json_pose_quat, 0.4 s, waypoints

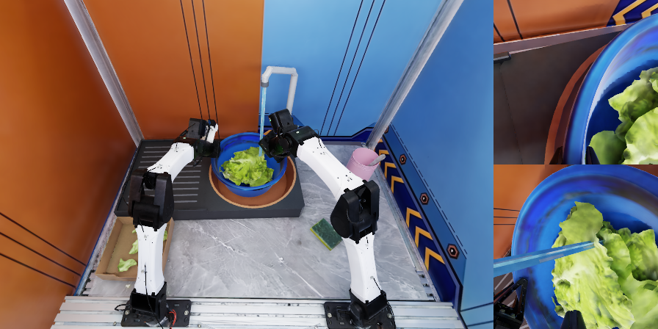R 509 -34 207, 55 33 -77, -46 -65 -61, 0. L 580 168 130, 61 -33 -72, -30 -94 18, 16. Camera -121 31 860, 65 1 -76, 1 -100 0
{"right": {"position": [0.509, -0.034, 0.207], "rotation": [0.266, -0.883, 0.323, -0.213], "gripper": 0.000}, "left": {"position": [0.580, 0.168, 0.130], "rotation": [0.139, 0.921, -0.112, 0.347], "gripper": 0.016}}

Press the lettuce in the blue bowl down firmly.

{"right": {"position": [0.515, 0.012, 0.151], "rotation": [0.234, -0.899, 0.320, -0.188]}, "left": {"position": [0.603, 0.136, 0.129], "rotation": [0.201, 0.892, -0.232, 0.332], "gripper": 0.009}}
